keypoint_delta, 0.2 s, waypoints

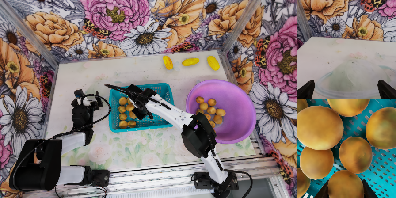R -44 782 278, -11 99 9, 75 2 66, 45. L -329 706 354, -20 23 95, 98 -1 21, 93. Camera 822, -1 91 42, 100 1 0

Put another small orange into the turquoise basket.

R502505499504499499497500493 L500500500
